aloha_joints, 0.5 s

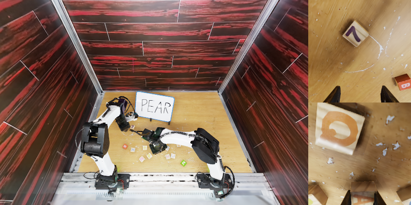R joints 62 118 83 -55 0 39, 173 30 18, -1 -1 -100, 41 -91 0, 28. L joints -7 102 75 -62 0 51, 318 270 74, -1 1 -100, -84 -55 0, 52. Camera -112 55 891, 63 0 -78, 0 -100 0
[-0.119, 1.777, 1.305, -1.087, 0.005, 0.886, 0.55, 1.080, 2.053, 1.450, -0.961, 0.008, 0.672, 0.29]

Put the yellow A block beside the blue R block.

[-0.119, 1.777, 1.305, -1.087, 0.005, 0.886, 0.55, 1.051, 1.917, 1.476, -1.118, 0.011, 0.376, 0.00]
